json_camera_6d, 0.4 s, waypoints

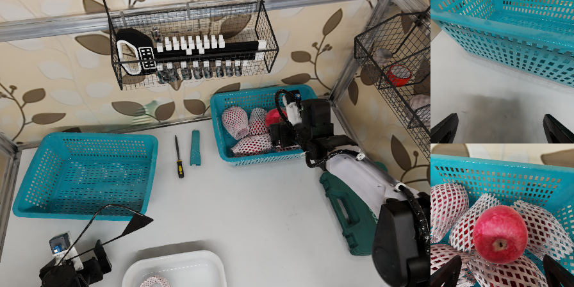R 209 -52 832, -19 -27 94, 97 -22 14, 89. L -346 276 704, -33 -36 87, 93 -28 24, 94. Camera 791, 0 -53 -85
{"right": {"position": [0.209, -0.052, 0.832], "rotation": [-0.171, -0.938, -0.300, 0.966, -0.220, 0.137], "gripper": 0.089}, "left": {"position": [-0.346, 0.276, 0.704], "rotation": [-0.163, -0.890, -0.425, 0.929, -0.283, 0.237], "gripper": 0.094}}

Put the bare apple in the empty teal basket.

{"right": {"position": [0.200, -0.071, 0.868], "rotation": [-0.180, -0.929, -0.325, 0.963, -0.234, 0.136], "gripper": 0.090}, "left": {"position": [-0.346, 0.276, 0.704], "rotation": [-0.163, -0.890, -0.425, 0.929, -0.284, 0.237], "gripper": 0.094}}
